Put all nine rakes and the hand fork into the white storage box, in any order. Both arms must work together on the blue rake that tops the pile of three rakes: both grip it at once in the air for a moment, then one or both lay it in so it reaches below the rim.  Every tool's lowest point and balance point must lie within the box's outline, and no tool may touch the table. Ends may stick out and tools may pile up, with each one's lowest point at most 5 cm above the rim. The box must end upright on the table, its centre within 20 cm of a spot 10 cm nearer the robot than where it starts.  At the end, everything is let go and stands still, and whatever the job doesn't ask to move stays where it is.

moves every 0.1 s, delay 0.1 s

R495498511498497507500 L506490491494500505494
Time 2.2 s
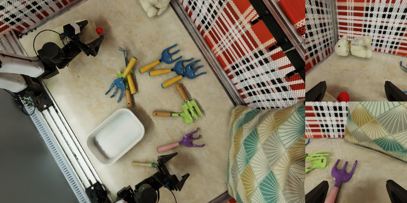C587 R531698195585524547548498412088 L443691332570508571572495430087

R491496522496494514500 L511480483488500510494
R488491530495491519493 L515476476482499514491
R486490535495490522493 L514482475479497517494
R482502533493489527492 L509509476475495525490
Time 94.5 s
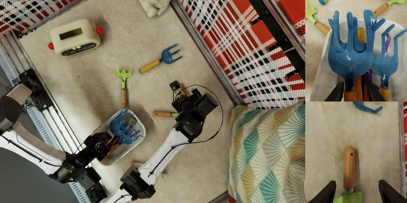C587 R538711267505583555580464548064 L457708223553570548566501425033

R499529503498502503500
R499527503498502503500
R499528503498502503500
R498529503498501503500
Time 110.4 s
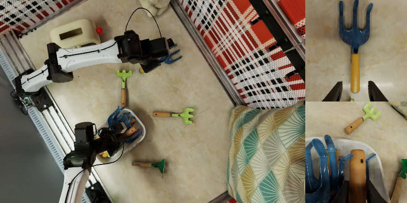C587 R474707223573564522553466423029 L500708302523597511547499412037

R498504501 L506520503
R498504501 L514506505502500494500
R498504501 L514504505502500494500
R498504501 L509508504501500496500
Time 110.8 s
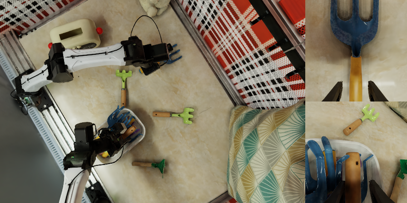C587 R474706222574564522553466422036 L500717302520597511547500412037

R498504501 L506512504
R498504501 L503515503
R498504500 L502516503
R498504500 L502516503
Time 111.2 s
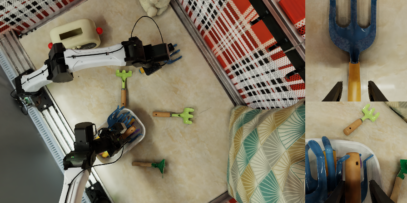C587 R474706223574564522553466423036 L502718302523597512547499412037

R498504500 L501518503
R499503500 L500520503
R499503500 L499519503
R499503500 L499516503
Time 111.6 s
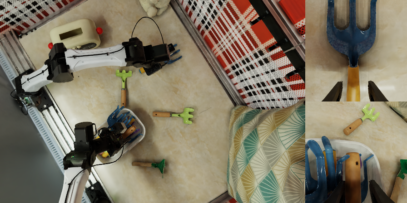C587 R474706223574564522553466423036 L503720302524596512547499412037

R499503500 L498513503
R499502500 L498511503
L498511503
L497511502
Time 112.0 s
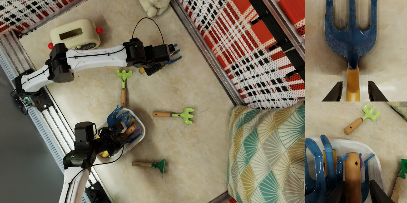C587 R474707223573564522553466423036 L503721302524596512547499412037

L497510502
L498508502
L500503501
hold
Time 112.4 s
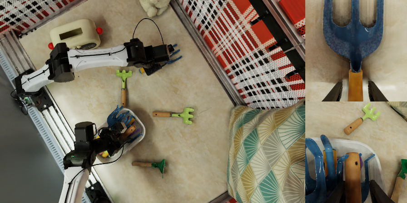C587 R474707223573564522553466423036 L502724303523597512548499412037

hold
hold
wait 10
R496486498 L500499499500500500462
R492472496 L500499499500500500462
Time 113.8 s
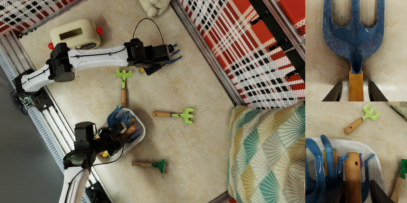C587 R474707223573564522553466423036 L502724303523597512547499412029

R490464497 L500499499500500500481
R491453495 L500499499500500500480
R495445493504503498500 L500499499500500500480
R496441490503503497500
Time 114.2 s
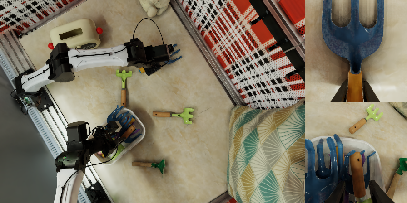C587 R469700224570568523557466425036 L502724303523597512547499412020

R504440489504506501500
R512441487504508505500
R516450487504508506500
R524463487504510508500 L500484500
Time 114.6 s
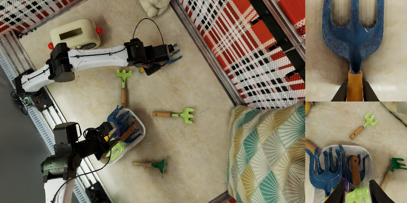C587 R467686224567570524557472423036 L502724303523597512547499412020

R529475488503511510500 L500469500
R528481491503510510500 L500463501
R527483494504509510500 L499462500500500498490
R526487497504508510500 L493467499500500500490
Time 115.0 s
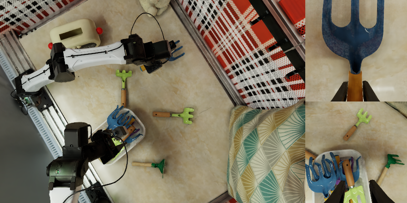C587 R474680222560578518551481416036 L504713304527596512547498412020

R528490498504509510500 L491466498500500500490
R529492499504509510500 L495455498501500496490
R528493500503509510500 L496451498501500493490
R527493500503509510500 L495448497502500492490
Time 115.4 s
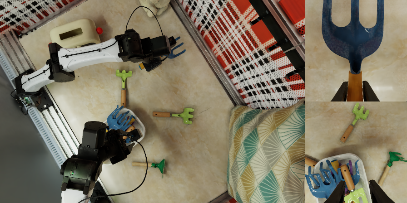C587 R481680222550585516544491411036 L503704304528595513548498412020

R521492500502506506500 L496452498502500492490
R521493498502507507505 L493446490502500492490
R523493498501507507505 L490445482502499492490
R529492498502510509500 L486443474502499493490
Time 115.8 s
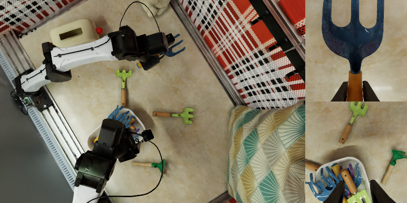C587 R486681224541590514538497407039 L501696303530594513547497412020

R524492497501508505500 L488453479502498494490
R521493496500507506500 L484465476501497498490
R522492496500508507500 L479478473501495503490
R527492497500510508500 L474483468502494506490
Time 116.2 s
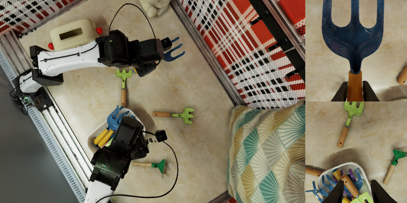C587 R493681225533594512530501405040 L499685294533593513547496412020

R524493494500509506500 L478482473502495503490
R521496492499509506500 L478479472502495499490
R521497493499509507500 L475479473503494496490
R526497495499511508500 L475478470504494493490
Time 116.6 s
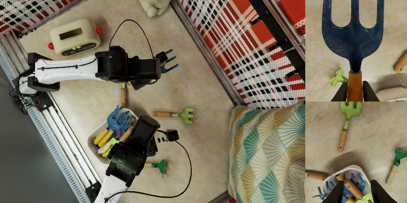C587 R499681226526596510523504403040 L493686284525596514547500412020

R523497493499510506500 L487477477504494490490
R521503492498510507500 L492479473503495488490
R519507491497510508500 L491484473503494489490
R524510493497512508500 L484488470504493490490
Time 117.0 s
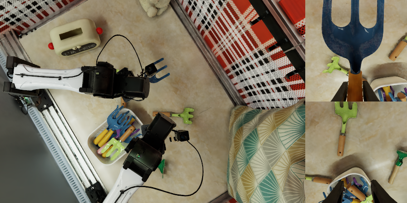C587 R505683227516598508513506401040 L484684273525595517550503413020

R522508491497511506500 L489485476503494490490
R518515490497510505500 L489483475503494489490
R516520491497509505500 L488483475503493489490
R518528492498509505500 L482485471503493490490
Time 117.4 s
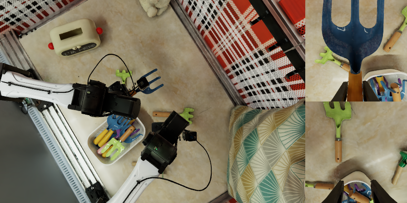C587 R510689227507600505504505400040 L479684262528594520551503414020

R517525493498508504500 L486486477503494491490
R514515493498506501500 L485486476502494490490
R510502494499504498500 L484486476503493490490
R508496494499502497500 L480487473503493490490
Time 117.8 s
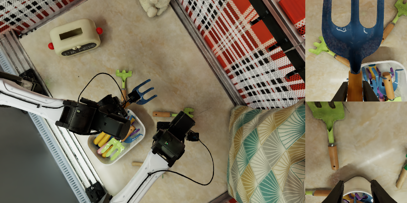C587 R513697227501600504498504400040 L473683252531592523553503415020

R508496493499502497500 L485486477503494491490
R508496493499502497500 L483488478503494492490
R508496493498502497500 L481490479503493492490
R507496492498502497500 L477492475504492492490
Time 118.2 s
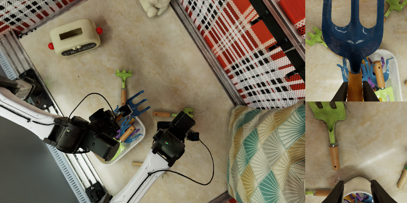C587 R513697227501600504498504400040 L468683241536590525555502416021

R506496493498502498500 L480492481503494493490
R505496494 L481500483503494493490
R502496496 L482510486503493494490
R501496499 L482515485504493493490
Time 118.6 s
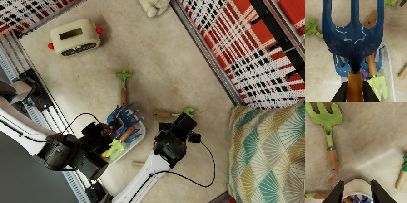C587 R515697225502600503496503400040 L462684231538588527557501418021

R500496500 L487509485502495493490
R500497501 L493510489502495493490
L498513495502495493490
L499516498502495494490
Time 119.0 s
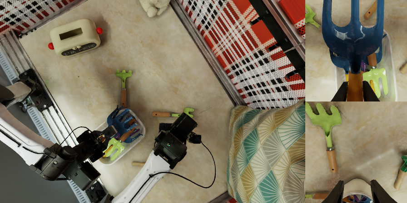C587 R515696225503600502496502400040 L457689224540587529558500419021

L498516498503496495490
L499513496502498495490
L500511497502498496490
L500512499503498497490
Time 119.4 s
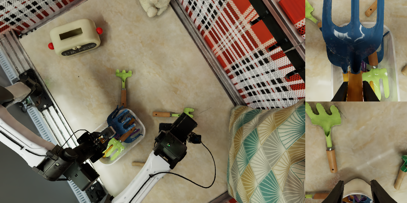C587 R515696225503600502496502400040 L456693223541586530560499420021

L500511500503498497490
L499512500504498498490
L498513500504498498490
L499510501504499498490
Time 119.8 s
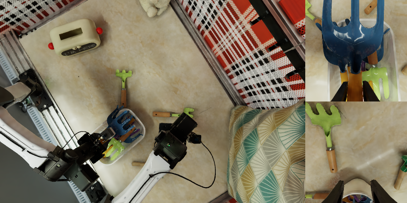C587 R515696225503600502496502400040 L456695222542586530561498421021

L500508503504499498490
L501505504504499498490
L501504504504499498490
L500504505504499498490
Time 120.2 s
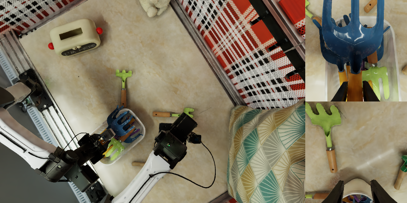C587 R515696225503600502496502400040 L455697221542586530561497421021

L500504505504499499490
L499504504504499499490
L500502502
L499501502
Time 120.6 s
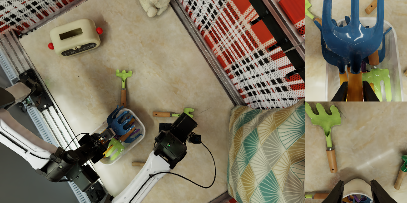C587 R515696225503600502496502400040 L456698222543584532562498421021

hold
hold
hold
hold
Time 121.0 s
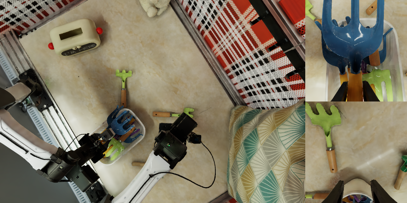C587 R515696225503600502496502400040 L456698222544584534562499422021

L499502500
L499506500
L500507500
L501508499
L502508498
L502509498
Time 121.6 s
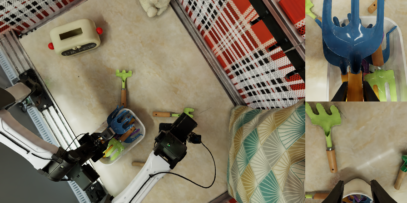C587 R515696225503600502496502400040 L455700223543584534562501422021

L502509498
L503509497
L503509497
L503510497
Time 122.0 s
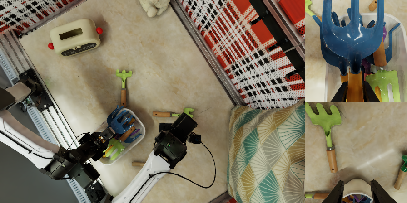C587 R515696225503600502496502400040 L455702223543584534562501422021

L503510498
L503509498
L503509497
L503509497
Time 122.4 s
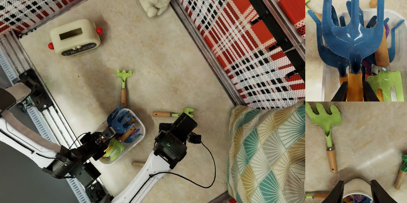C587 R515696225503600502496502400040 L455705223543584534562501422021

L503509498
L502510498
L502512497
L501512497
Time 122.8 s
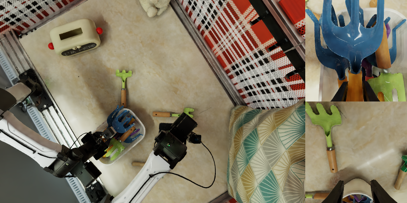C587 R515696225503600502496502400040 L455707223544583535562500422021

L500513497
L500514497497500502490
L499515497497500502490
L498517497498500503490
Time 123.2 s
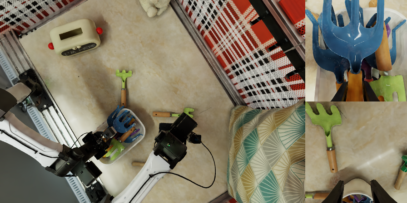C587 R515696225503600502496502400040 L456708223545582535562499422021

L496519497498501504490
L500500500500500500490
L500500500
hold
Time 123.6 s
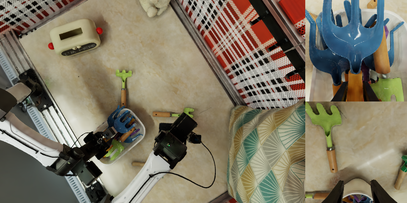C587 R515696225503600502496502400040 L457709223548581535562497422021

hold
R499505514501500500525 L499500500500500501515
R498510528501500500525 L499500500500500501515
R499514536501500500513 L499500500500500501513
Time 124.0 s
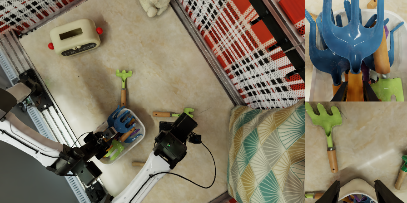C587 R516695226504600504495504400058 L457709223548581535562497422027

R496528540
R493538537495500505500
R493541536495501505500 L501500498
R494545523494501505500 L501500498
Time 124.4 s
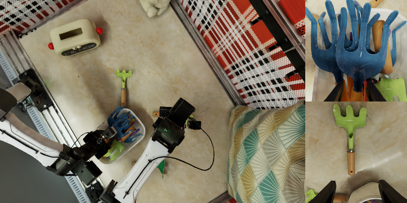C587 R516698240506600508496508400064 L456709223547581536562498422033

R493548510494501505500 L501500498
R494548501493501505500 L501500498
R497540500495501504500 L501500498
R498537501496501503500
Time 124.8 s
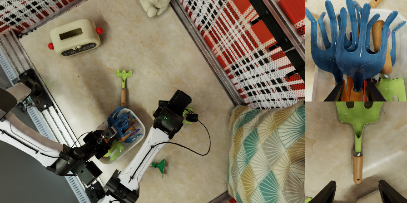C587 R515707245503600505496505400064 L457709223547581536562498422033

R498537499495500503500
R497538498495500503500
R497536498495500503500
R497535497495500503500
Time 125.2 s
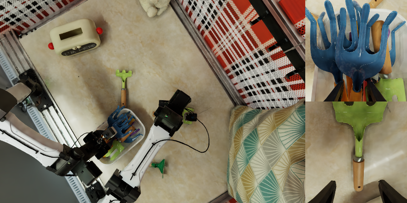C587 R515712245503600504495505400064 L457709223547581535562498422033

R498532498495500503500
R497532497495500503500
R497533496495500504500
R496532495495500504500
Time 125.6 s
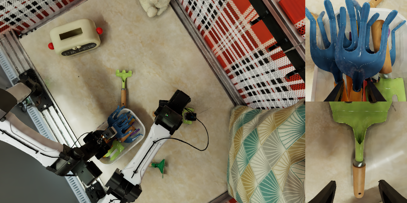C587 R515715245503600504495504400064 L457709223547581535562498422033

R496529495495500503500
R496527495495500503500
R497524495495500503500
R497522496495500503500
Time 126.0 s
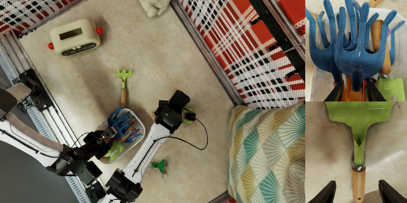C587 R515718245502600504495504400064 L457709223547581535562497422033

R497522495495500503500
R497522495495500503500
R497518496496500503500
R498511497497500502500
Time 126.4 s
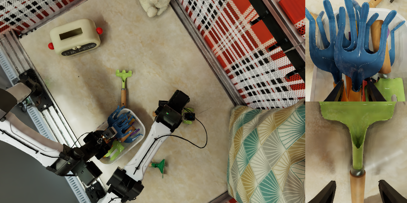C587 R515721245501600502495502400064 L457709223547581535562497422033

R499504498
hold
R500498499
R500498499
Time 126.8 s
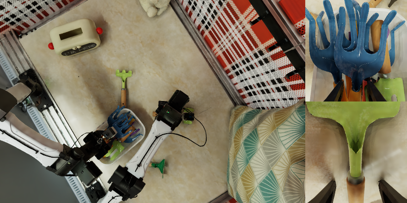C587 R514724244499600500495500400064 L457709223547581535562497422033

R500498499
R500498500
hold
R500498501
hold
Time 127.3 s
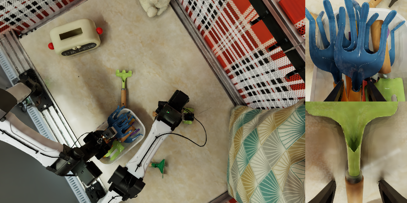C587 R514723244499600499495499400064 L457709223547581535562497422033

hold
hold
R501499500500500499460 L497485498
R500499500500500499460 L494470496
R500499500500500499460 L492461496
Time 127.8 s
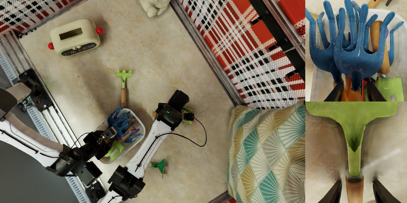C587 R514723244499600499495499400036 L457707222547581535562497422033

R500499500500500500475 L488456499
R500499500500500500478 L485453505501499502500
R500499500500500500478 L484448508500498502500
R500499500500500500478 L486456509499498502500
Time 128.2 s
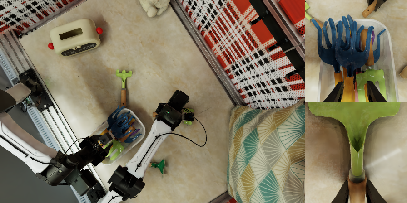C587 R514723244499600499495499400023 L457696219548581534562496422033

L489460521494493503500
L493465532489488505500
L499473541485483507500
L505480547483480507500
